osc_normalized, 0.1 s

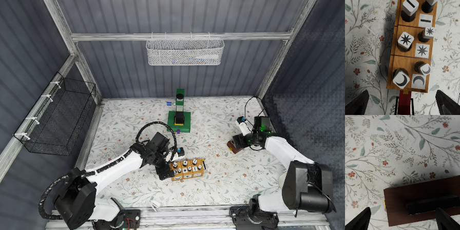R 345 -313 94, 52 17 -84, 32 -95 1, 88. L 202 67 96, 10 -46 -88, -97 -26 3, 92. Camera -122 54 880, 63 -1 -77, -2 -100 -1

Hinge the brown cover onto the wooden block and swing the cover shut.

[-0.015, -0.044, -0.008, -0.006, 0.025, 0.023, -0.91, -0.005, -0.010, -0.008, -0.001, -0.004, -0.029, -1.00]
